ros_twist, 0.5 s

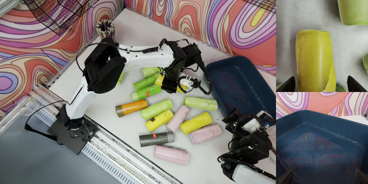R 400 -293 91, 95 -3 -32, -5 -100 -7, 92. L 390 31 49, 9 -15 -98, -98 -19 -7, 75. Camera 42 -5 699, 32 22 -92, 55 -84 -1

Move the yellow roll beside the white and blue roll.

right_twist: {linear: {x: 0.000, y: 0.000, z: 0.000}, angular: {x: 0.00, y: 0.00, z: 0.00}}
right_gripper: {position: 0.092}
left_twist: {linear: {x: -0.002, y: 0.002, z: 0.000}, angular: {x: 0.01, y: 0.01, z: 0.01}}
left_gripper: {position: 0.072}
